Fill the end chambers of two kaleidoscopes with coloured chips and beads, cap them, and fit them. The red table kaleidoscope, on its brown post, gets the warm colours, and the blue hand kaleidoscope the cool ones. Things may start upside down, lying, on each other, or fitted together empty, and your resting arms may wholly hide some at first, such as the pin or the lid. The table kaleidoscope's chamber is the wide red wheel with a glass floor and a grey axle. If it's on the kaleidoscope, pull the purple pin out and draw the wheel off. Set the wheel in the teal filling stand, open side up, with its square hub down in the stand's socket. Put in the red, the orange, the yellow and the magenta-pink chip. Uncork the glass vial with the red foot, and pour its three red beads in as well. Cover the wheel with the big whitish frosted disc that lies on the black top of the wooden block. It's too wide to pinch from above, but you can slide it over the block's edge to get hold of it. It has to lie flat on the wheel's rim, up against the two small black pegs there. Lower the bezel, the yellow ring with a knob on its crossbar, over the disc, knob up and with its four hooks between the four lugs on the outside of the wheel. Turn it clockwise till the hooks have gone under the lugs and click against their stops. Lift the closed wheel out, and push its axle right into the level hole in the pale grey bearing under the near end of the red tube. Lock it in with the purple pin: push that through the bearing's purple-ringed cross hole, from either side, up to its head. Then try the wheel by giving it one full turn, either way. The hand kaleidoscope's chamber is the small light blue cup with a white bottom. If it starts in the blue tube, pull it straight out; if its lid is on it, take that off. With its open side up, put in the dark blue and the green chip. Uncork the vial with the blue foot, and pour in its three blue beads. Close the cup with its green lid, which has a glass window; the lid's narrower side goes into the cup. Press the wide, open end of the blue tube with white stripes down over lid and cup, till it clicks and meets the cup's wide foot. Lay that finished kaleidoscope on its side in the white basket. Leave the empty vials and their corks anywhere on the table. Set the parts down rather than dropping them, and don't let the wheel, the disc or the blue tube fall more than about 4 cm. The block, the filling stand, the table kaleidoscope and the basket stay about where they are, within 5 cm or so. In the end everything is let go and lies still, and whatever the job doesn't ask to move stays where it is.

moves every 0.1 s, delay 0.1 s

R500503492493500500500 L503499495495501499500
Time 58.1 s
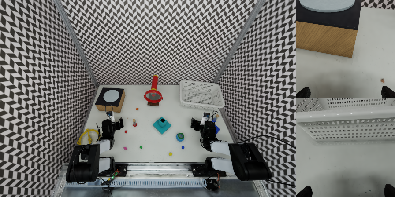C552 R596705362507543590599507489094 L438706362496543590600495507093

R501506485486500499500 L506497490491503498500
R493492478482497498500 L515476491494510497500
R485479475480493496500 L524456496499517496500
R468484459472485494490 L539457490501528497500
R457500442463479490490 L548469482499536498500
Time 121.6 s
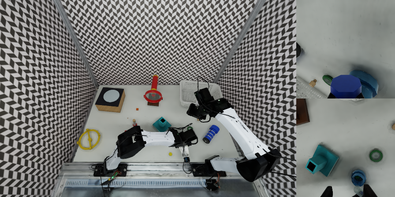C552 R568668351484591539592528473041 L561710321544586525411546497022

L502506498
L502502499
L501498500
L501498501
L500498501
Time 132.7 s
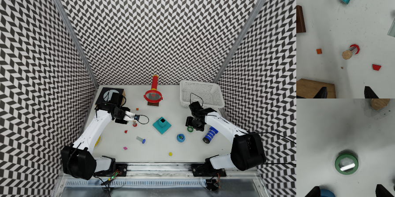C552 R581705345505598517593501464072 L465681350531590530481537409050

hold
hold
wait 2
R499507504501499501500
R498514508502499501500
R499522508
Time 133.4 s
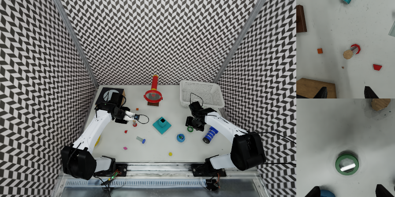C552 R580706346505598517594501465072 L465680350531590531481537409050

R500526506
R500523506
R500519507
R501516506501500501500
R502516504
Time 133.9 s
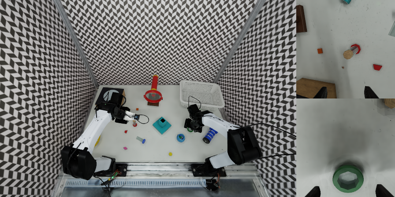C552 R581715347505598517594501465072 L465680350531590531481537409050

R501512502
R501507500
R500502501
hold
hold
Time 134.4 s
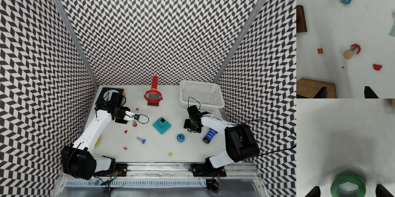C552 R581718348505598517594501465072 L465680350531590531481537409050

hold
R500502499
hold
R499500499499500501460
R499500499499500500460
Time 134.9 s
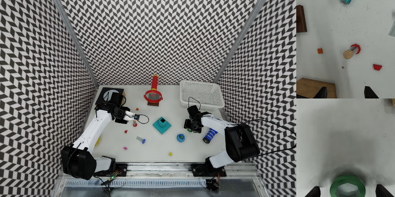C552 R581719348505598517594502465055 L465680350531590531481537409050

R500500500499500500460
R500500500499500500460
R500500500499500500460
R500500500500500500460
hold
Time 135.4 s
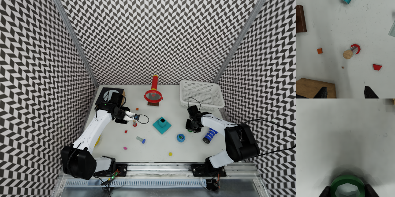C552 R581719348505598517594502465044 L465680350531590530481537409050

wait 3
R501492495497500499490 L514502497502505500500
R503485488494500499490 L528504495504510499500
R499469487495498499490 L551509485505519499500
R496455487497497499490 L565515476506524498500
R480441486503491500490 L572519469505527498500
R466436483506487501490 L573519470506527497500
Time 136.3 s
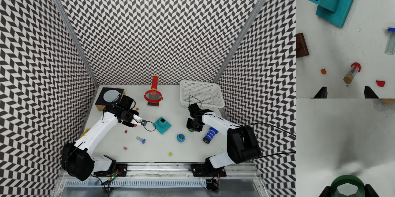C552 R581711346505599513594500466044 L481683344537589526462540417050

R451458470506481502490 L572518471506527497500
R446482461504479502490 L573522471505527498500
R458511460500483500490 L566523473504525498500
R472529465499489498490 L559521475504523499500
R490530479499496498490 L548514482505519498500
